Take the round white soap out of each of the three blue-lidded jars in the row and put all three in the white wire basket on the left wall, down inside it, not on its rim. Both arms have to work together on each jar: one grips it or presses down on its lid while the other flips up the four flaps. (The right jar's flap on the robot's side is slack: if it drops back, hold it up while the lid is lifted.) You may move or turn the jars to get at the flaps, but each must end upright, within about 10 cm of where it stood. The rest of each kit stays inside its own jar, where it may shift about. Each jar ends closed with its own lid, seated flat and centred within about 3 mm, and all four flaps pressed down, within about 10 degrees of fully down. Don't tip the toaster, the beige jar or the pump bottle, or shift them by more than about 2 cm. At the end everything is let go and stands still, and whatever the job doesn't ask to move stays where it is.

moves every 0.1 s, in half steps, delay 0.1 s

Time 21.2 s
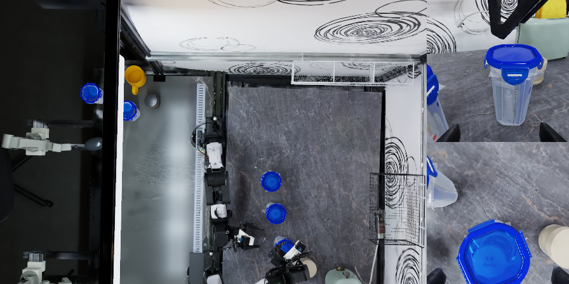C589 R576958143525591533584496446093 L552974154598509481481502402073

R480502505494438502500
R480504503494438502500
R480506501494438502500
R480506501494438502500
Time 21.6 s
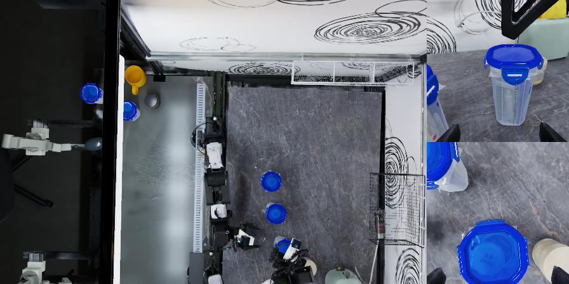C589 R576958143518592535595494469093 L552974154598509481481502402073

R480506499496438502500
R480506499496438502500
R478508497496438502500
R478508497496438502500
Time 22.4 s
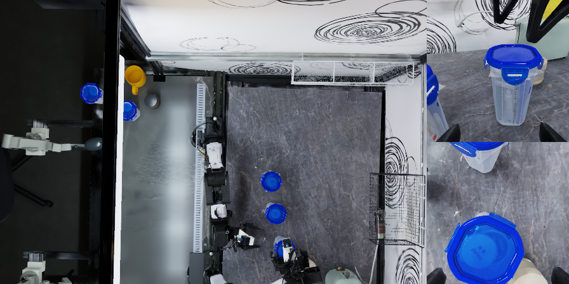C589 R578960142502594535595488528093 L552974154598509481481502402073

R476506495498454502500
R478504495498464504500
R478504495498476506500
R478504495498484508500
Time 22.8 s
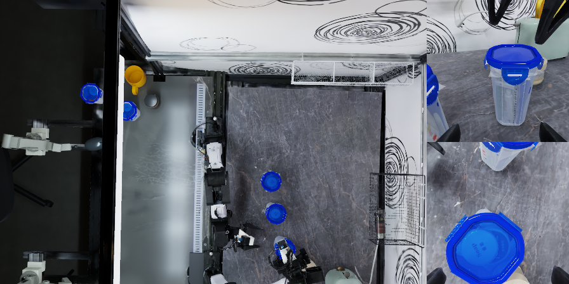C589 R578960142498594534588485545093 L552974154598509481481502402073

R478504495498492510500
R480504495498494510500
R482504496498496510500
R482504496498498510500
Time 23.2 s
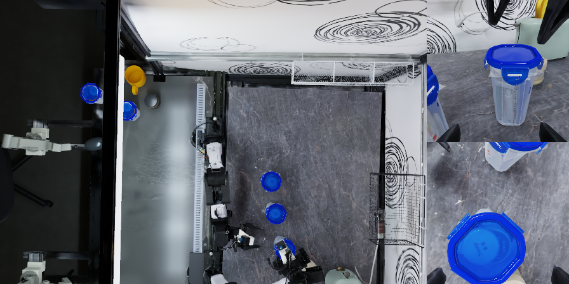C589 R577960142497594534587486548093 L552974154598509481481502402073

R484504496500498508500
R488502498
R492500498
R494500502
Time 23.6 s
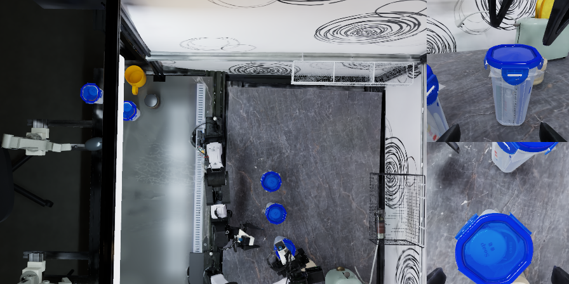C589 R576960141494594533587488549093 L552974154598509481481502402073

R496500502
hold
hold
hold
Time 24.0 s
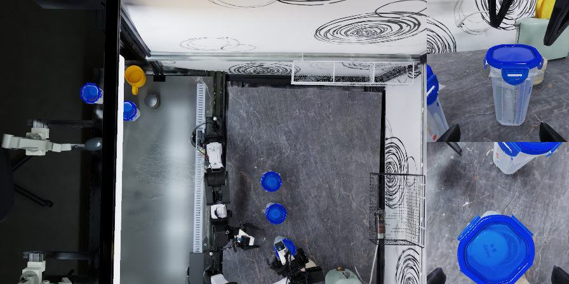C589 R576960141493594534587489549093 L552974154598509481481502402073

hold
R498504504
R496506506498498502500
R494508510
R494512512498496504500
R496518510498496506500
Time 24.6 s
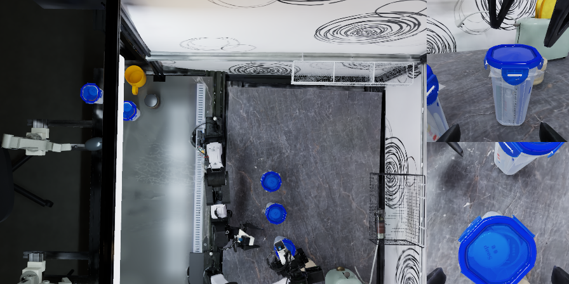C589 R575961141492594534587490549093 L552974154598509481481502402073

R498522512496496508500
R498526510496498508500
R498526510496498508500
R500524508496498508500 L506500496500502500500
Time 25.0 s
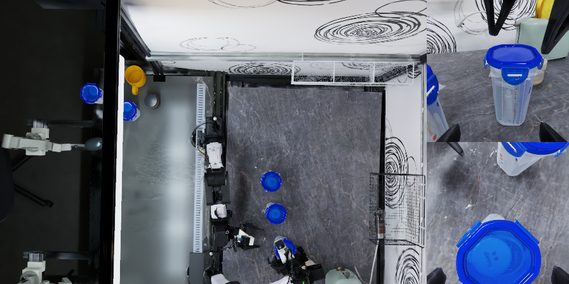C589 R575964142489594533587493550093 L552974154598509481481502402073

R500524506496498508500 L514500492502504500500
R500522506496498508500 L529500479502510500500
R500518506 L541500471504514500500
R500512506 L537500469504514500500
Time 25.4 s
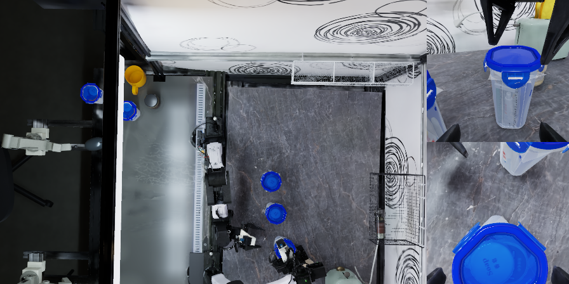C589 R575966142485594532587497550093 L555974153597510480480502402073

R500512506 L529502467504516500500
R500512506498498504500 L521504467504516500500
R500514506 L519504469504516500500
R500514506 L519504473504512500500
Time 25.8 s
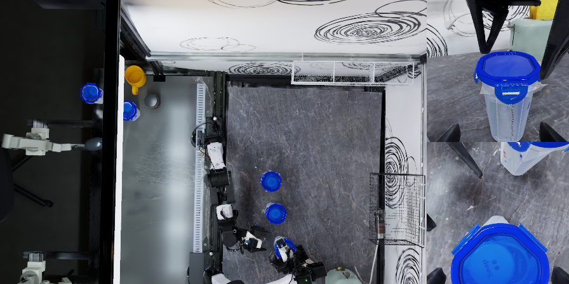C589 R575967142484594532587498550093 L560973150596510475474503403073

R500510506 L517504476504512500500
R500508506 L511504480504510500500
R500510506 L511506480504510500500
R500510506498498502500 L511506480504508500500
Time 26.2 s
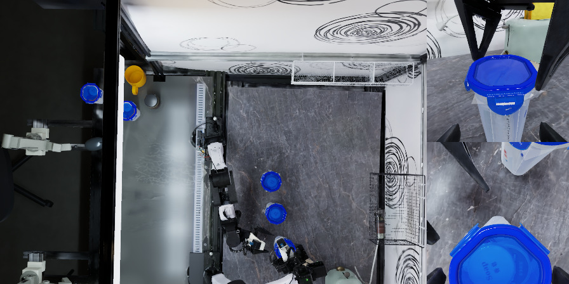C589 R575968142484594532587498550093 L562973148595511472472503404073

R500512506 L514506482504508500500
R500512506 L510506486504506500500
R500510506 L506508488504506500500
R500510506 L502508490504506500500
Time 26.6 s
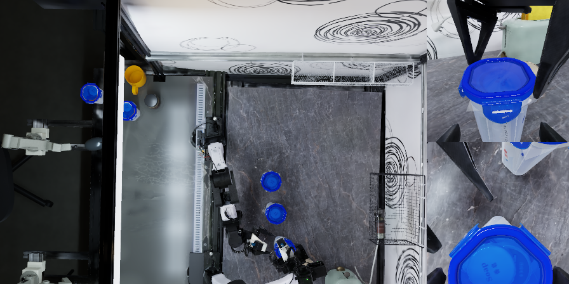C589 R575968142483593531587499550093 L564973147595511470470503405073

R500510506 L502508490504504498500
R500508506 L502508492
R500506502 L502508492
L502504494
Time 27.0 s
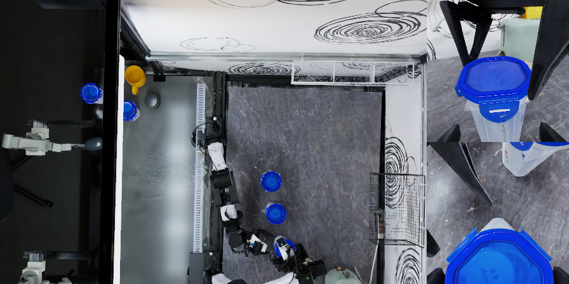C589 R575969143482593531586499551093 L564974146595511469469505405073

L502498496
L502496498
L500498498
hold
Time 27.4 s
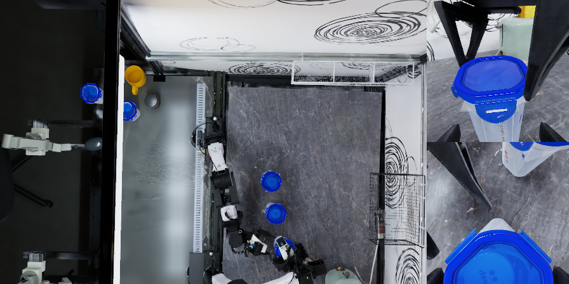C589 R575969143482593531586499551093 L564974146594511469468505405073

hold
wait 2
R500500498498500500495
R500500498498500502495
R500498500500500502494
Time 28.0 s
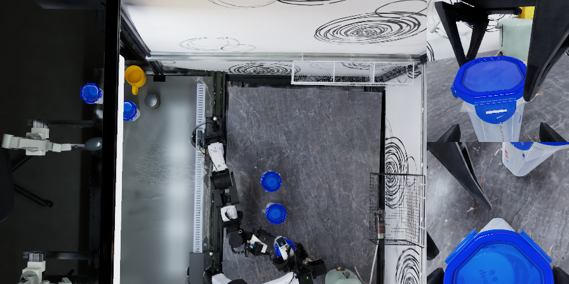C589 R575969143483594531586499551091 L564974146594510469468505405073

R500498500500500502494
R500496500500500500494
R500494500500500500494
R500494500500500500495
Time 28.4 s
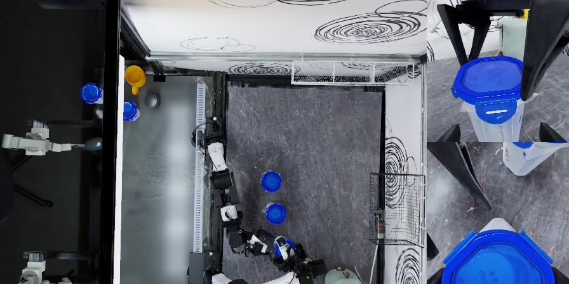C589 R575970143482594531586500551086 L564974146594510469468505405073

R500494500500500500495
R500496500500500500507 L502500500
L504500500
R500500500 L510500498498496500500
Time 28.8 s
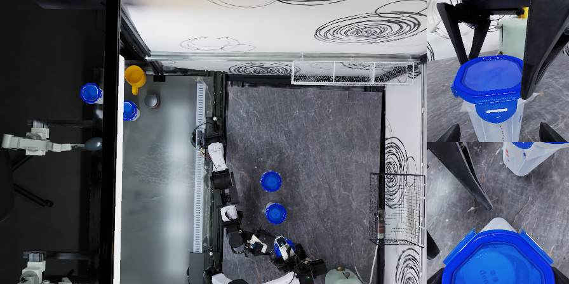C589 R575970143482594530586500551086 L564974146594510469468505405073

R500502500 L516500498
R500506500500500502500 L520500499498494498500
R500508500 L524500503498492498500
R500508500 L526498501498492498500
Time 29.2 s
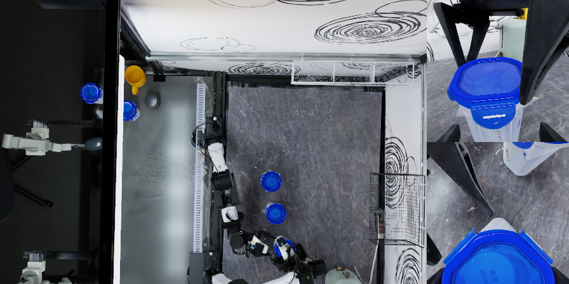C589 R575970143481593530586501551086 L566974145595510470469504405073

R500506500 L526496501496492498500
R500506500 L526494501496492498500
R500506502 L526494503496492498500
R500506500 L524496503498492498500
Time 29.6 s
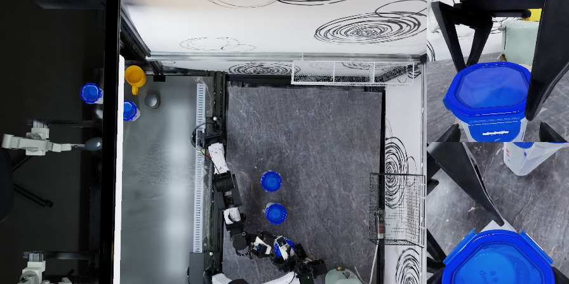C589 R575970143481593530586501551086 L570974144596509472472503404073

R500506500 L524496503498492498500
R500506500 L522496503498492498500
R500506502 L520496503498492498500
R500506500 L522496501498494498500
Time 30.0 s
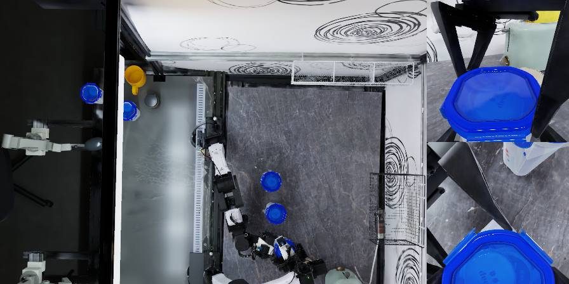C589 R575970143482593530586501551086 L572974144596508475475502403073

R500506500 L522496501
R500506500 L520496501
R500506500 L514496502498498500500
R500506500 L510496500
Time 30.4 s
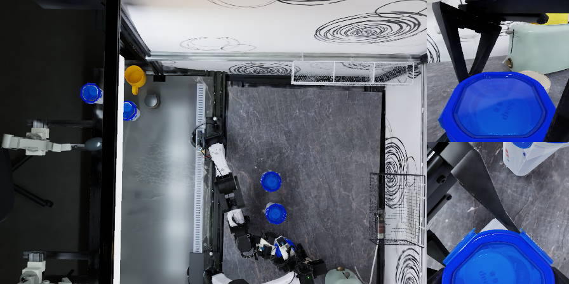C589 R575970143481593530586501551086 L574974144597508477476501403073

R500506500 L508498500
R500506500 L508498502
R500504500 L506498502
R500504500 L506498502
R500504500 L506496502
R500504500 L506498502
R500504500 L506496502
R500504500 L506496502
R500504500 L504496502
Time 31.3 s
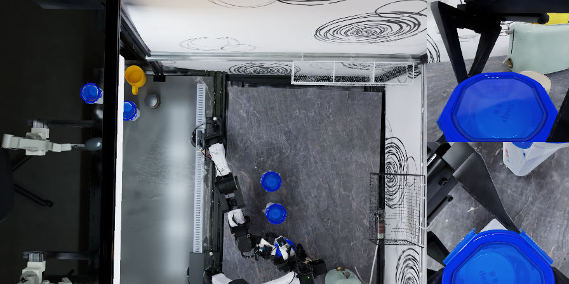C589 R575970143481593530586501551086 L575974143597508477477501403073

R500504500 L504496502
R500504500 L504496502
R500504500 L502496502
R500504500 L502496500
R500504500 L502496500
R500504500 L502496500
R500504500
R500504500
R500504500
R500504500
R500504500
R500504500 L500498500498500498507
R500504500 L500498500498500498507
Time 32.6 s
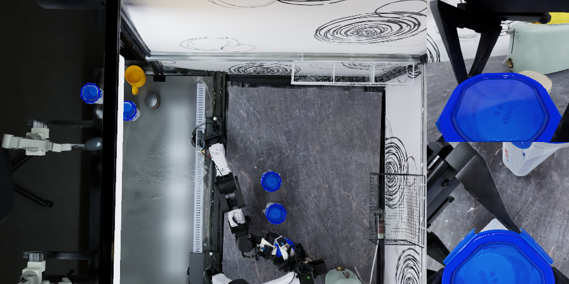C589 R575970143481593531586501551086 L575974144597508477477501403075

R500504500 L500498500498500500512
R500504500 L498500500500500500508
R500504500 L494500498500500500505
R500504500 L490502496
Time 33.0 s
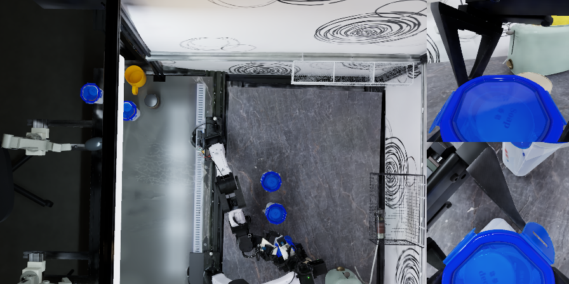C589 R575970143481593531586501550086 L576974144597507477477501403087

R500504500 L488502496502502500493
R500504500 L486504498502502500493
R500504500 L482506498
R500504500 L478512501506502502500
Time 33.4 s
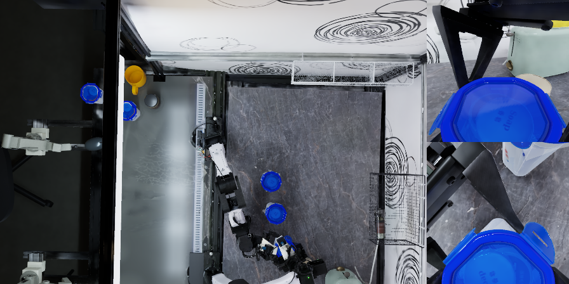C589 R575970143481593531586501550086 L576973143597507477477500403081

R500504500 L472514501508504502500
R500504500 L466516503508506502500
R500504500 L456516507510508502500
R500504500 L446516511512510504500
R500504500 L426510512514514504500
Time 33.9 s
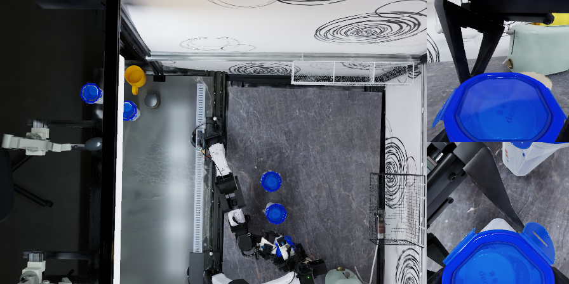C589 R575970143481593531586501550086 L575975144597507476476501403081

R500504498 L416494512512516502500
R500504498 L430486510508514502500
R500504500 L436486510508512502500
R500504500 L444490513508512502500
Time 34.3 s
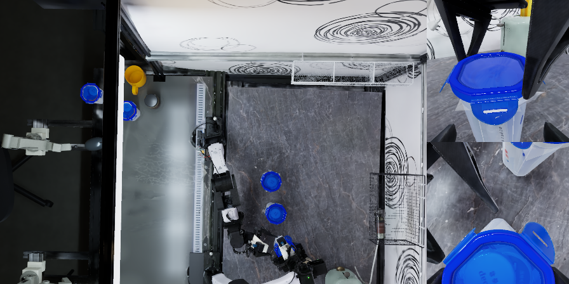C589 R575970143481593531586501550086 L564975145595509469468504405081

R500504500 L444496517510510502500
R500504498 L448498515510510502500
R500504498 L450496509508510500500
R500504500 L458498511508508500500
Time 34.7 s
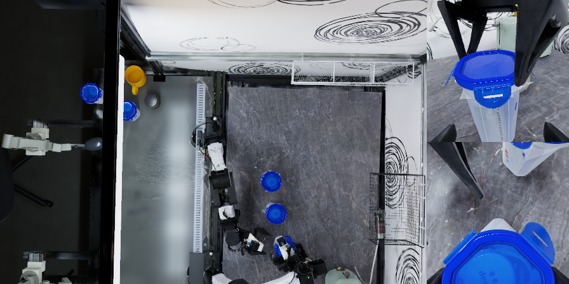C589 R575970143481593531586501550086 L560975146594510466465506406081

R500504500 L464498513508506500500
R500504500 L464496513508506500500
R500504500 L462494511508508500500
R500504498 L462494511508508500500
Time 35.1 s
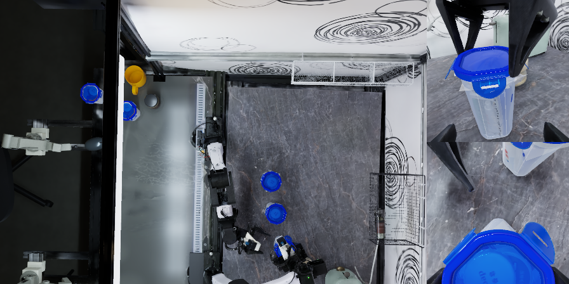C589 R575970143481593531586501550086 L557975147593511464463506407081

R500504498 L468494511508506500500
R500504500 L474496509508504500500
R500504498 L478498509508504500500
R500504498 L478500509508504500500
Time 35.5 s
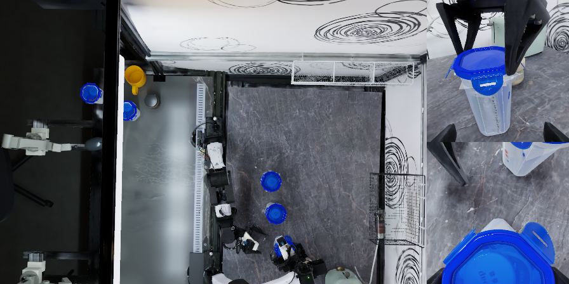C589 R575970143481593531586501550086 L556975147592511463462506408081

R500504500 L478500511508504500500
R500504498 L478500509508504500500
R500504498 L482498506506502500500
R500504500 L490500504
R500504500 L496506506
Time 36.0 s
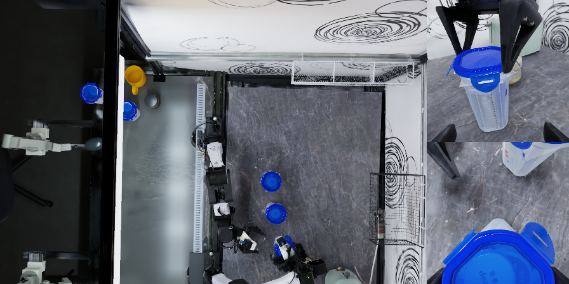C589 R575970143481593531586501550086 L553974148591511461460508409081

R500504498 L500508506
R500504498 L500504504
R500504500
R500504498
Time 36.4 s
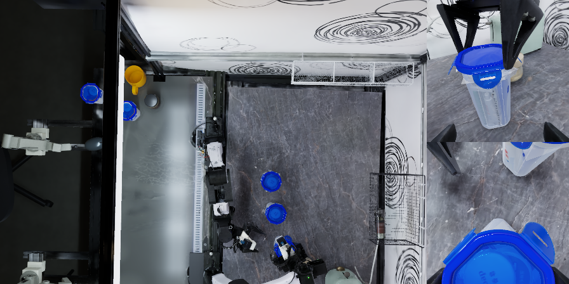C589 R575970143481593531586501550086 L553975149592512462461510408081

R500504498
R500502500500500500504
hold
R500500500500500500514
hold
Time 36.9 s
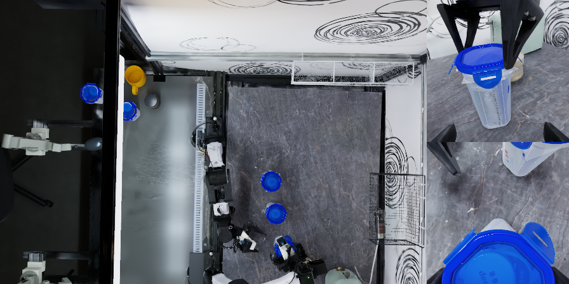C589 R575970143481593531586501550086 L553975149592512462461510408081

R500498500500500500507
R504482500
R504472500502500492500
R504470500502500490500
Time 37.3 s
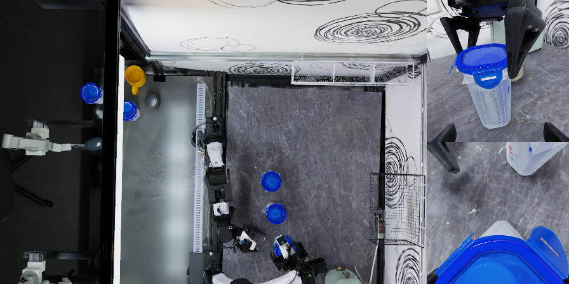C589 R575973143478593530586504550093 L553974149592512462461510408081

R502466500502500490500
R502462500504500488500
R502460500504500488500
R502460500504500488500
R500460500504500488500
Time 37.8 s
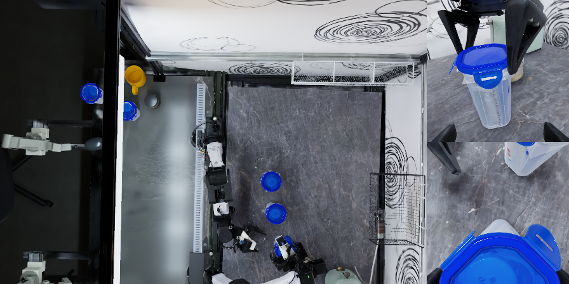C589 R575971143481593531586502550093 L553974149592512462461510408081

R500460500504500488500
R498454498504500486500
R498452498504500484500
R496450498504502484500
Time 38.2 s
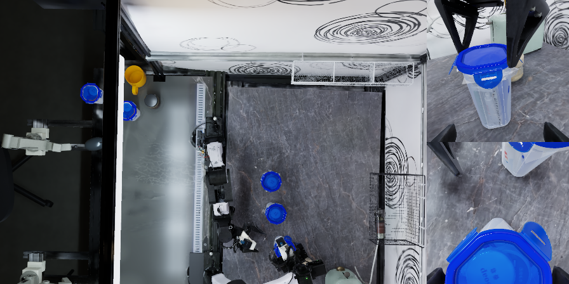C589 R575968143484594531586498550093 L553974149592512462461510408081

R496450498504506484500
R496458500504516490500
R496464500504528494500
R496472500504540498500
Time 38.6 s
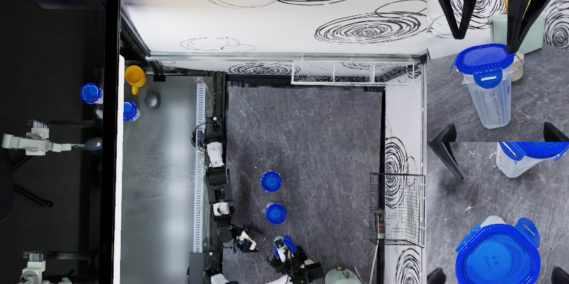C589 R574962143491594533588492546093 L553974149592512462461510408081

R496478502504550500500
R498482502506556502500
R502482504506558502500
R506484504508558500500
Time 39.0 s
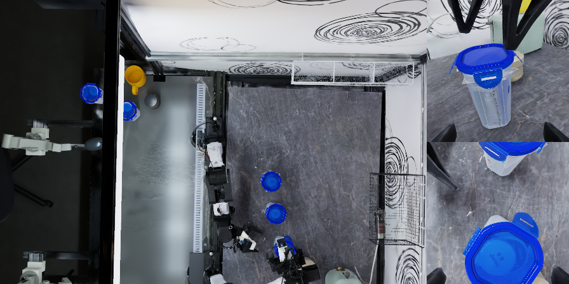C589 R573961142496594535596494527093 L553974149592512462461510408081

R508484506508560500500
R508484504508560498500
R510484504508560498500
R510484504508560496500
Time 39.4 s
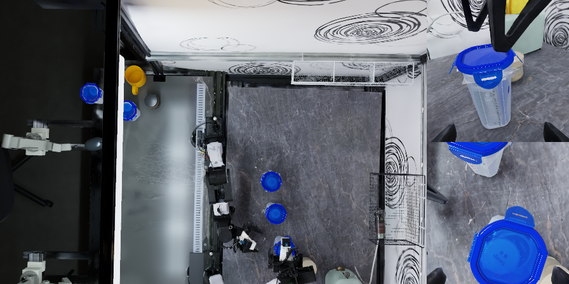C589 R572960142504593536600497496093 L553974149592512462461509408081

R512486504506560496500
R516486502506560494500
R518488500506560492500
R518488500506560492500
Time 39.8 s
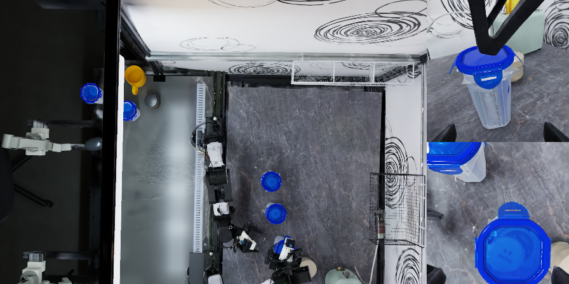C589 R571960142511593536596499472093 L553974149592512462461509408081

R518488500506560490500
R522488499506560490500
R522488497506562488500
R524488495508562488500
